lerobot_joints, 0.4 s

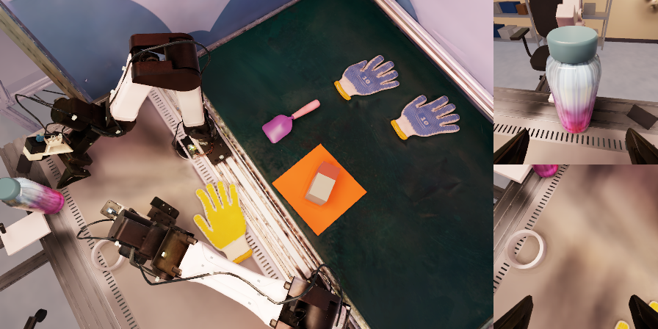R joints 124 113 92 -34 3 6, -267 133 136, -26 52 -81, 90 44 -1, 98. L joints 158 86 31 35 -30 -9, -398 389 133, -94 -12 -31, -12 99 -1, 98. Camera -103 -73 898, 16 24 -96, 83 -56 0
{"right_j1.pos": 124.4, "right_j2.pos": 112.8, "right_j3.pos": 92.2, "right_j4.pos": -34.4, "right_j5.pos": 3.5, "right_j6.pos": 6.0, "right_grip.pos": 99, "left_j1.pos": 157.9, "left_j2.pos": 86.1, "left_j3.pos": 31.2, "left_j4.pos": 34.6, "left_j5.pos": -29.7, "left_j6.pos": -9.4, "left_grip.pos": 99}

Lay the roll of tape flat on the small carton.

{"right_j1.pos": 129.6, "right_j2.pos": 122.6, "right_j3.pos": 102.5, "right_j4.pos": -38.0, "right_j5.pos": 2.9, "right_j6.pos": 4.2, "right_grip.pos": 100, "left_j1.pos": 157.9, "left_j2.pos": 86.1, "left_j3.pos": 31.2, "left_j4.pos": 34.6, "left_j5.pos": -29.7, "left_j6.pos": -9.4, "left_grip.pos": 100}
